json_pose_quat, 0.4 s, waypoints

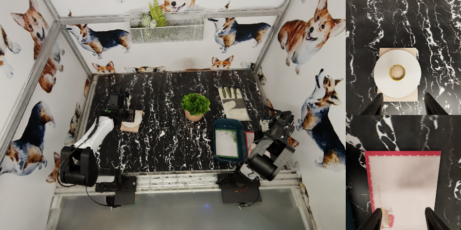R 186 -452 58, 19 -3 -98, -13 -99 1, 58. L 339 249 131, 55 -9 -83, -17 -99 0, 55. Camera -191 1 983, 52 1 -86, -3 -100 -3
{"right": {"position": [0.186, -0.452, 0.058], "rotation": [0.011, 0.993, -0.063, 0.096], "gripper": 0.058}, "left": {"position": [0.339, 0.249, 0.131], "rotation": [0.023, 0.953, -0.082, 0.291], "gripper": 0.055}}

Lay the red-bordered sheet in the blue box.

{"right": {"position": [0.176, -0.445, 0.012], "rotation": [0.002, 0.995, -0.064, 0.076]}, "left": {"position": [0.338, 0.249, 0.131], "gripper": 0.056}}
